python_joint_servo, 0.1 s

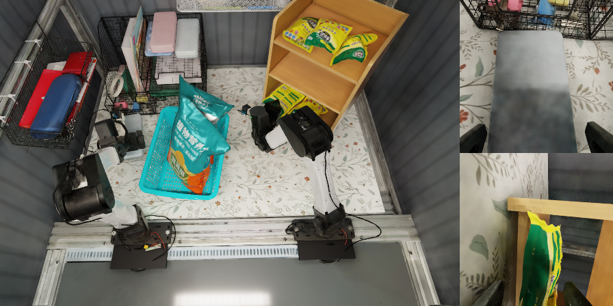R joints 28 130 59 49 54 -73, 492 -191 34, 86 -45 -25, 23 -11 97, 53. L joints 17 85 33 6 6 7, 354 390 51, 69 9 -72, 14 -99 1, 89. Camera -186 -5 936, 46 1 -89, -2 -100 -2
right.servo_j([0.483, 2.271, 1.034, 0.849, 0.935, -1.267])
right.gripper.move(0.053)
left.servo_j([0.292, 1.476, 0.575, 0.099, 0.097, 0.115])
left.gripper.move(0.089)

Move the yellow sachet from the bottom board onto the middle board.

left.gripper.move(0.090)
